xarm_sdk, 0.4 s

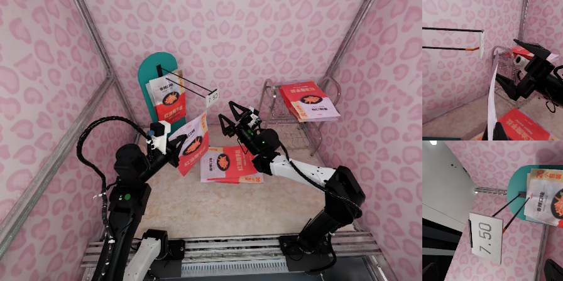R 376 20 441, 64 61 47, 33 33 -88, 93. L 250 176 438, 75 -66 3, -66 -75 5, 4. Camera -145 95 870, 66 -2 -75, -3 -100 0
right.set_servo_cartesian([376.3, 20.4, 441.0, -62.1, 0.6, -46.5])
right.set_gripper_position(845)
left.set_servo_cartesian([249.9, 175.7, 438.1, 60.1, -86.4, 78.7])
left.set_gripper_position(35)

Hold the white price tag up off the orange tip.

right.set_servo_cartesian([376.5, 20.2, 442.0, -61.8, 0.4, -46.4])
right.set_gripper_position(848)
left.set_servo_cartesian([250.8, 175.7, 434.4, 77.3, -86.1, 61.7])
left.set_gripper_position(7)
